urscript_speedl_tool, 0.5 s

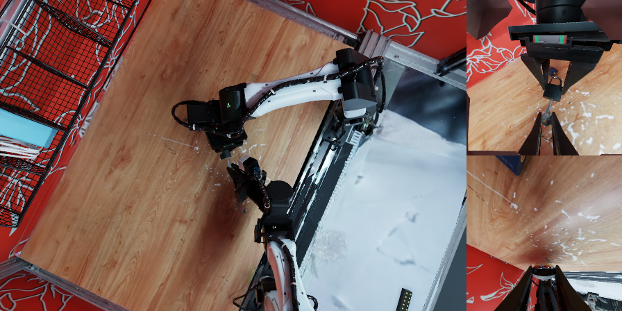R -24 778 78, -9 90 -42, 92 23 30, 32. L 0 773 22, -66 41 63, 75 34 56, 15. Camera 872, 0 100 8, 100 0 0

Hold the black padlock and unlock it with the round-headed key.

speedl(in_tool([-0.001, 0.000, 0.002, 0.00, -0.01, 0.01]), a=5) # right
rq_move(255) # right
speedl(in_tool([-0.002, -0.001, 0.001, 0.00, -0.01, 0.00]), a=5) # left
rq_move(255) # left
